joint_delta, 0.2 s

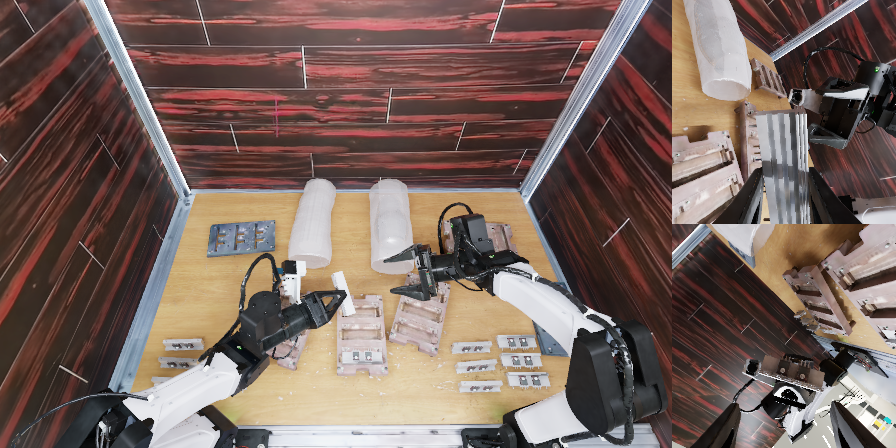R joints 17 87 60 -22 -61 89, 298 -67 205, 6 93 -37, -71 -22 -66, 62. L joints -35 63 21 32 19 -56, 254 58 191, 56 -81 -17, -33 -41 85, 28. Camera -111 57 890, 63 0 -78, 0 -100 -1

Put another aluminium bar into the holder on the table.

R535492480616489598499 L520694533847646557472
